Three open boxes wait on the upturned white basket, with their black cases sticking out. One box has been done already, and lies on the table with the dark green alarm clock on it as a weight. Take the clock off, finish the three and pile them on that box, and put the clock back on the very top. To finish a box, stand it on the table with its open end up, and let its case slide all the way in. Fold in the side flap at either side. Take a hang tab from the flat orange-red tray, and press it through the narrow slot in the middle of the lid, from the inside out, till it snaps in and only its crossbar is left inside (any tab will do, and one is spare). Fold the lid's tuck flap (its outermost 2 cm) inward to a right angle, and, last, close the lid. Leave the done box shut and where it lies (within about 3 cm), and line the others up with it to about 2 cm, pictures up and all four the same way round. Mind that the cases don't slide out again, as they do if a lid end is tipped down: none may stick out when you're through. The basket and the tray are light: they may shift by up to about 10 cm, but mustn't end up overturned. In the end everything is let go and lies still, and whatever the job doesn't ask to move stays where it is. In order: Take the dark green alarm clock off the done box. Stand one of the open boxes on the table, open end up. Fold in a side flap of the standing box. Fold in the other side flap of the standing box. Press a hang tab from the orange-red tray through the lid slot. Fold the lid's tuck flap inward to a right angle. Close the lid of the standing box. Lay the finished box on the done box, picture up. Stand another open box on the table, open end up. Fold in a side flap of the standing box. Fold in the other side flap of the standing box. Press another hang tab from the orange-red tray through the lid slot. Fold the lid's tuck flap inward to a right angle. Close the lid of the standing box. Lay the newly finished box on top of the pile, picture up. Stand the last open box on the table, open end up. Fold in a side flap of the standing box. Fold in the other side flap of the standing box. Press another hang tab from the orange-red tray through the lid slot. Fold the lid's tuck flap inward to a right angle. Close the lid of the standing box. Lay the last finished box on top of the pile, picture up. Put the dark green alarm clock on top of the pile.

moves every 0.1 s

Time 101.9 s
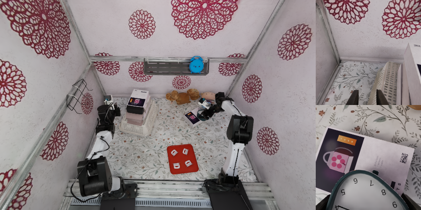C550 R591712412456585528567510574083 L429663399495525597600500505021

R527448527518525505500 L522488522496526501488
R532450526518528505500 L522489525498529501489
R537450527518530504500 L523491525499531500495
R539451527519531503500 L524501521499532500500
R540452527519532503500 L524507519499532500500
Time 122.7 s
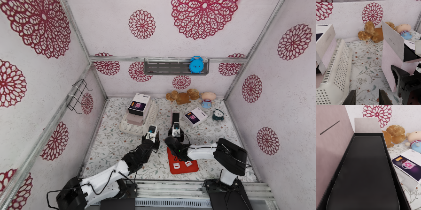C550 R532698372509522597600497491050 L498676353532527591594501467030

R510518498502509501500
R508516499502507500500
R507516499502506499500
R507517499502506499500
R507516499503506499500
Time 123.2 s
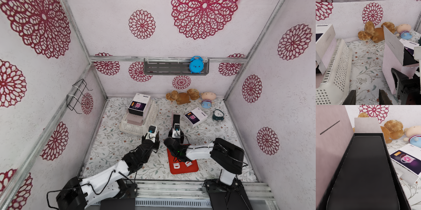C550 R533702372511523597599498489050 L498676353532527591594501467030

R506512499503505499500
R506508499503505499500
R505506500503505499500
R505505500503505499500
R505505500503505499500
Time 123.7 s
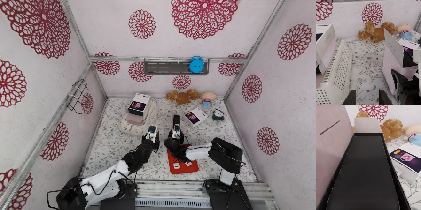C550 R534703372513523597599498488050 L498676353532527591594501467030

R504504500503504499500
R504502500502503500500
R503500500
R502500500
hold
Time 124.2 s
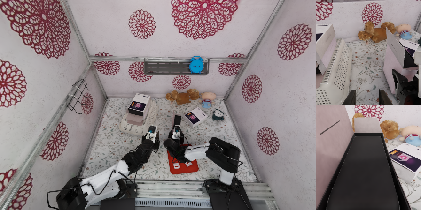C550 R535704372516520597599499484050 L498676353532527591594501467030

hold
hold
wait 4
R500501500500500499514
R500501500500500499507
hold
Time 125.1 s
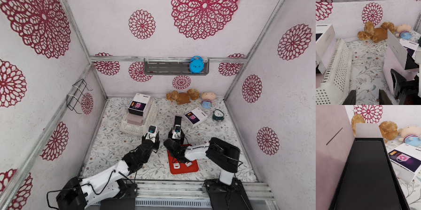C550 R535703372516519597599500483059 L498676353532527591594500467030

R499503499
R499503499
R499504499
R499503499
R500503500499499499523
R500502500499499499523
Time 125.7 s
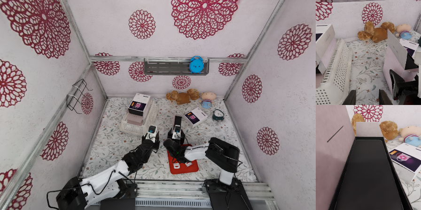C550 R535704372516519597599499483073 L498676353532527591594500467030

R500501500499499499513
hold
hold
hold
R498497486
R495493472
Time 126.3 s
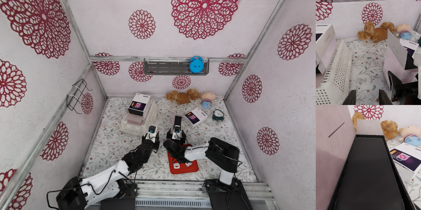C550 R534705370515521597599496485079 L498676353532527591594500467030

R497486461497494501500
R504477459497491503500
R513474469495488504500
R514479476492483503500
R511484482490479501494
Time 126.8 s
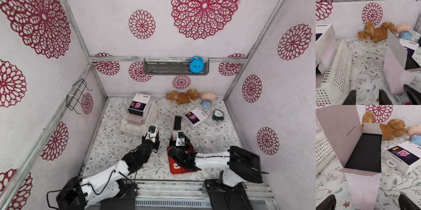C550 R536697357499527596600498501078 L498676353532527591594500467030

R507487483488475499494
R504488486488473498489
R504489490488472497493
R504492493489471495488
R503495494489470494492
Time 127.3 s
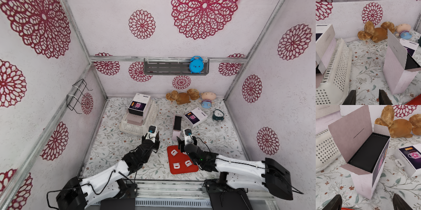C550 R541691354472539588595501530062 L498676353532527591594501467030

R502496495490469493488
R500497495490468493491
R499496497491468494488
R496491498492467495490
R494482500493466497488
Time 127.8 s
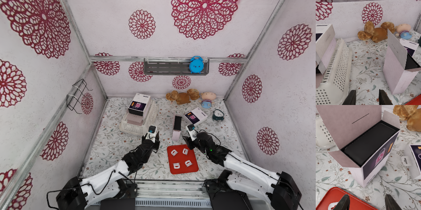C550 R547692356454555570583499555043 L498676353532527591594501467030

R493477501495465498488
R494479501495464497488
R496482500495463497488
R496484498496465497488
R496483496497468498488
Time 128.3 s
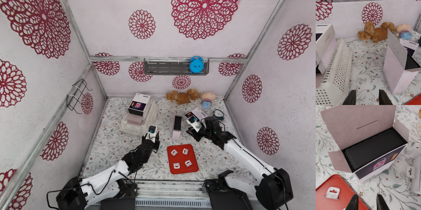C550 R550688362439564546561501579020 L498676353532527591594501467030

R496484494498472499488
R496486492500479501493
R497487493500482501492
R498488495500484501493
R499485500500484500495
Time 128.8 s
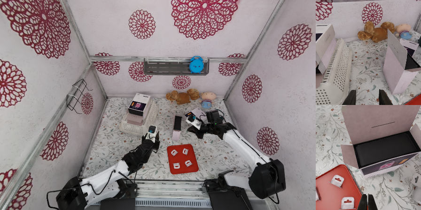C550 R551687362433568530542502591001 L498676353532527591594500467030

R501485502500485500500
R501485499500486501500
R499487497500490502500
R498489494500493503500
R497489495500495504500
